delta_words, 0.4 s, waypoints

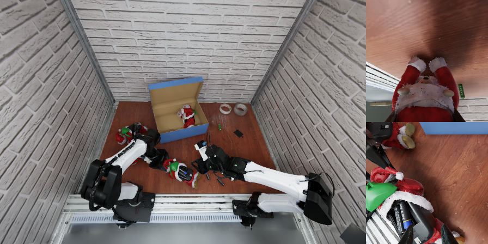R 96 743 302, -61 71 36, 75 37 55, 33. L -57 795 303, 55 82 -17, 31 -1 95, 48. Camera 886, 3 79 61, 100 -4 0

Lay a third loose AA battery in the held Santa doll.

R right 34 down 11 away 18 tipnear 26 cw 17 tipright 6 open 1 L tipaway 0 close 5
